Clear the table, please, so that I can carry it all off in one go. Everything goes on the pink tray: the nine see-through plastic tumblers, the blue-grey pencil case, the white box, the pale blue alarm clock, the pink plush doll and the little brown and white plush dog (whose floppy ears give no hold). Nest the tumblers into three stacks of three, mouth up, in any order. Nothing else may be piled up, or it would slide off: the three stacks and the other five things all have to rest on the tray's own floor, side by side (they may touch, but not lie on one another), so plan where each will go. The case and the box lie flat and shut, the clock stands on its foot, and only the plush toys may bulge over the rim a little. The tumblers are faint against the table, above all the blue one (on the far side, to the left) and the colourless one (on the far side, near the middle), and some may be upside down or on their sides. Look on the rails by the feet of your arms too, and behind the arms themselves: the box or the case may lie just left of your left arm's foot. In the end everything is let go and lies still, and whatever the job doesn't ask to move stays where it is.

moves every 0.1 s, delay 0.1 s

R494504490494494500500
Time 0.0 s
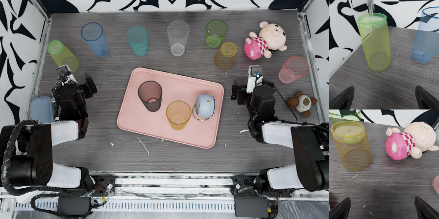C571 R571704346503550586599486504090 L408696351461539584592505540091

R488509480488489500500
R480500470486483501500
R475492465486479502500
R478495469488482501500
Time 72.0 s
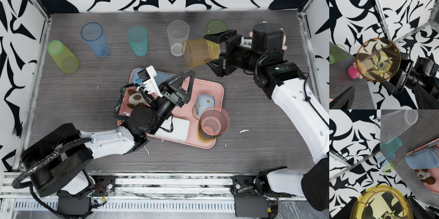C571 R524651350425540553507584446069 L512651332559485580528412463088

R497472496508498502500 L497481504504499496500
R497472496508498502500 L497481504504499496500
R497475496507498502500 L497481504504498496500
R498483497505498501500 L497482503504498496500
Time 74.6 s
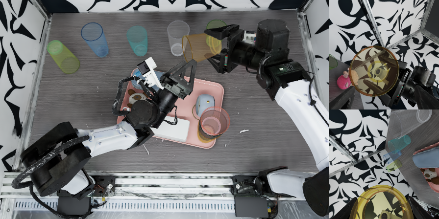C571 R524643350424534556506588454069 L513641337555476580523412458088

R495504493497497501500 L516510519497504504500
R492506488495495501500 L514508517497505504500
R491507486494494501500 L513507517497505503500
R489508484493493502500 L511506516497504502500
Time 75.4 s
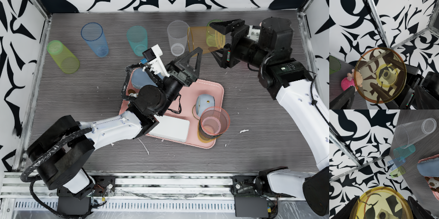C571 R526642353427532561504590457069 L516642345555483582529412462088

R495509489494496500500 L507492508501505497500
R510504505500504498500 L507496505501504497500
R515500513503508497500 L507499503500504498500
R514499515504508497500 L507501502500504498500
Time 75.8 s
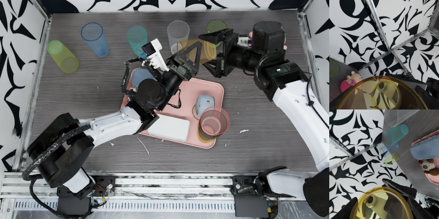C571 R520644345419535547507586450069 L516640348555482581528412462089

R512499513504508497500 L506500502500504498500
R512499513504507497500 L506500502501503498500
R511498512504507497500 L505500501501503498500
R510498512504507497500 L504500501501503498500
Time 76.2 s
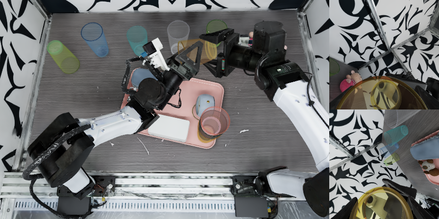C571 R520644346419535548507586450069 L517640348556482581527412462089

R509498511504506498500 L504500501501502498500
R507498509503505498500 L504499500
R505497507503504499500 L503499499
R502496505503502500500 L501497498
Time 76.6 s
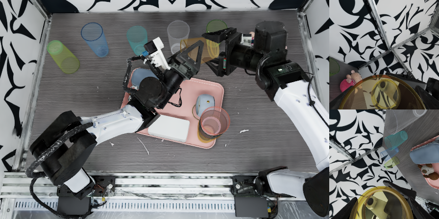C571 R522645347422536551507586450069 L517641349556482581527412462089

R500495503 L500497498
R500496502 L500498499
R500497501
R499498500
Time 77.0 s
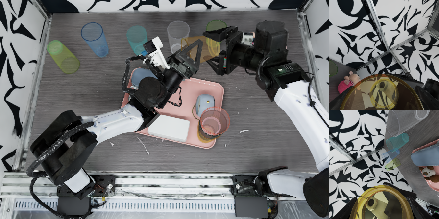C571 R523644348423535553507587452069 L517640349556480580525412460089

L501502499
L501502499
L501502499
L501502499
L501502499
L501502499499501501494
L501502500499501501494
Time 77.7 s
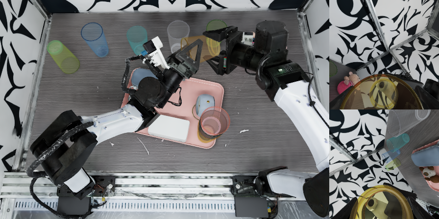C571 R523644348423535553507588452069 L517639349556480580525412460088

L501502500499501501488
L502502499499501501488
R499501500499500500521 L502501499499501501488
R499501500499500500521 L502501499499501501494
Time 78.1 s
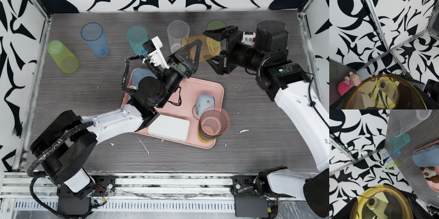C571 R523644349424535554506588453072 L517640350556480580525412460080

R498501498499499501513 L501501500499500501494
R494501494498496502500 L497501502499498500494
R493501494498496502500 L496501504499498500504
R494502494498496501500 L496500503
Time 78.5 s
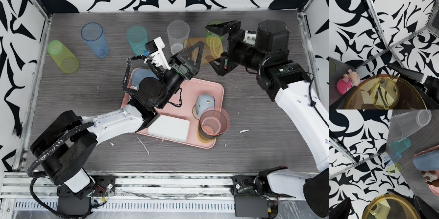C571 R524644350426535557506588454089 L518640348559481579525412460080

R494502494498496501500 L496500503
R495502495498496501500 L496499503
R501502492497497500500 L497499502
R507502489497497499500 L497498501
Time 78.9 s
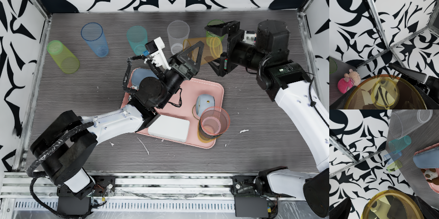C571 R524643349424534555506588453089 L518641349558482579525412461080

R513500484496498499500 L498498500
R519496481497498499500 L499498500
R524492476499498498500 L496498492
R525492472499497497500 L493498485500501500500
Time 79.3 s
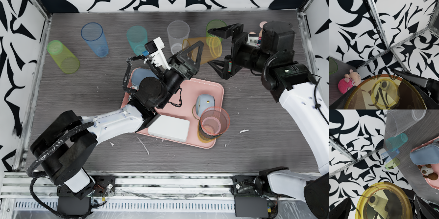C571 R527643346423535553506587450089 L518641349558482580525411461080

R525498469498495493500 L488501486498501503500
R525505468497493490500 L486506490496502507500
R521513469497490484500 L483509498492503514500
R517514472498487480500 L481513504489505520500
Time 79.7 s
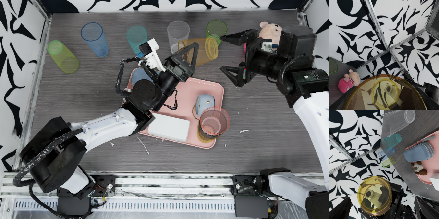C571 R535643339423540550512585449089 L514637346558482580526411462080

R510514475499485478500 L473511507489504524500
R507519480498485477500 L471508506490503526500
R506527484496486476500 L470509498490504527500
R506530486495487475500 L468511490491504527500
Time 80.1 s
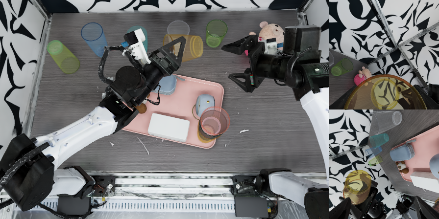C571 R538646334426554540533581452089 L504635348559499580541414469080

R503528486495486475500 L467520482491504528500
R504525486495486475500 L467528478490503529500
R504524487496486475500 L469533475489503531500
R505524487496486475500 L469537474488503531500
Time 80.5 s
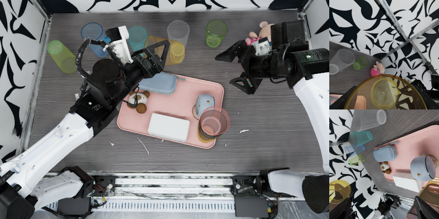C571 R537653331434569528555571455089 L492635344558517580559424474080

R505524487496486474500 L469537473488503532500
R506524488495486474500 L469534473489503531500
R506524488496486474500 L469532473490503531500
R507523487496486474500 L469531473490502530500
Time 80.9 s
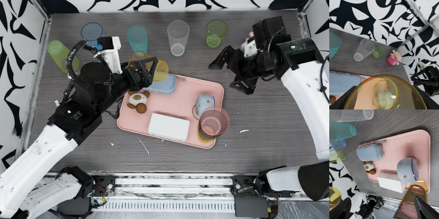C571 R535660329446582518574556463089 L482642335552539576577439479080

R506523486496487475500 L470531475491501530500
R506521487496487475500 L470531476491501529500
R505520488496488476500 L471531477492501528500
R505519489496488478500 L471532478492500528500
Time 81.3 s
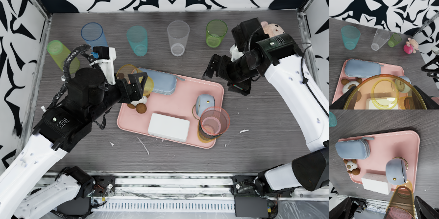C571 R533667327462592510588539473089 L474649328540555573589459482080

R505517489496490480500 L473533480493500527500
R506515488496491481500 L475535481493500527500
R506513489497491482500 L478538485493500526500
R506513488497492482500 L480543486493500525500
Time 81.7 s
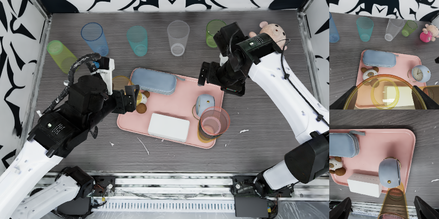C571 R531673325475597504595525483089 L467655322527566570596478483080

R505513489497492483500 L484550489492500523500
R504513489496492484500 L487553490492500522500
R504513489496493485500 L492552494493501517500
R503512489496494486500 L495552496494501513500
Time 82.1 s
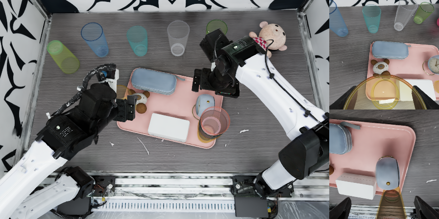C571 R529678323485599501598515490089 L464665319516572567598493483080

R504511490497496489500 L497550499496501509500
R505510491497497491500 L499542501498501506500
R507510492498499493500 L501534503499501505500
R508510493498499493500 L501524504500500504500
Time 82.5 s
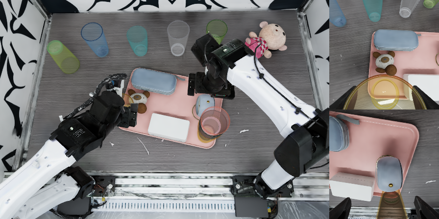C571 R527680321489599501599511494089 L463678318512576564599498483080

R509511491497500493500 L499522502499500504500
R509508492497500493500 L497522500498500505500
R509508491497500493500 L496524498497500506500
R509508491497500493500 L495525498497500506500
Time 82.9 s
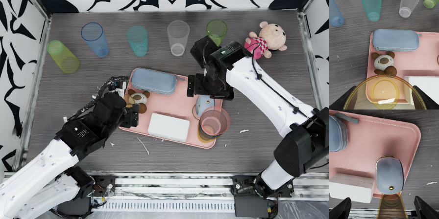C571 R527682321490599500599510495089 L464681318513575565599498483080

R510509490497500493500 L495525497497500506500
R510508491497500493500 L495525497497501506500
R510508491497500493500 L495524497496500506500
R509505492497500493500 L495522497497500506500
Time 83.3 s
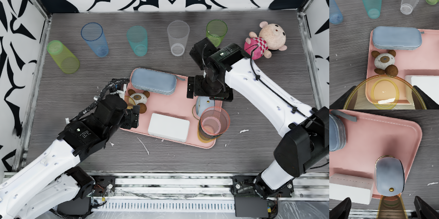C571 R527684321490599500599510495089 L463684318512575565599499483080

R510505492497500493500 L496519497497500506500
R510504492497500493500 L495518497497500506500
R510504492497500493500 L495516497497500506500
R510504492497500493500 L495516497497500506500
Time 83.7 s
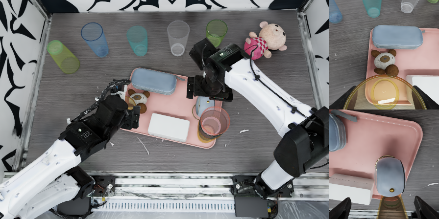C571 R527684321490599500599510495089 L464685318512575565599499483080

R510504492497500493500 L495516497497500506500
R510504492497500493500 L496514497497501505500
R508504492497500495500 L497509498498501503500
R506503494497500496500 L498503499
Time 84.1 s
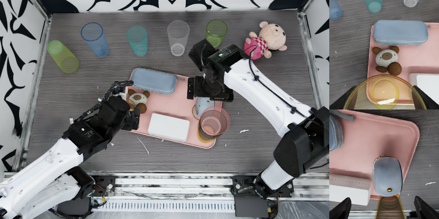C571 R528685320493600500600507496089 L463688318509577563598502483080

R504502496
hold
hold
hold
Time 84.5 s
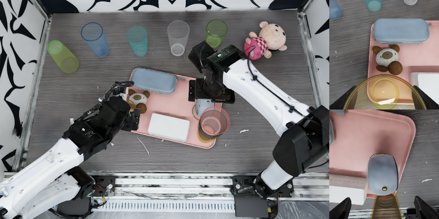C571 R529685319497600497600503495089 L463689317509577563598503482080

R498499501
R498499501
R498499501
R499499501
R499499501
hold
R499499501
R497506503501500502500 L500505503501500500500
R496513505502500502500 L500510506502500499500
R496524504 L499518507
R496532504 L499523508502499499500
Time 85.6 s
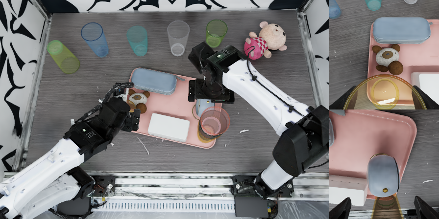C571 R529687319496600498600504495089 L462691317509577563598504482080

R497532503 L501521507
R496529504501499501500 L502516507
R496523504 L503510507503500498500
R496519504 L503508506
